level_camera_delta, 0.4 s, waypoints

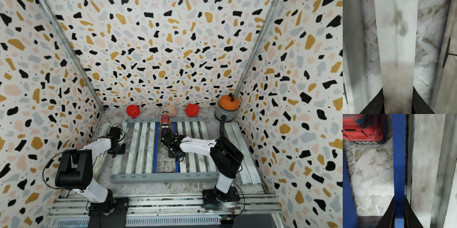R 27 839 398, -1 96 27, 100 0 2, 16. L -358 861 429, -11 96 25, 99 10 7, 33. Camera 891, -1 74 67, 100 1 0

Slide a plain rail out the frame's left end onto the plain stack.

R505505494496499497484 L468500496498503500467
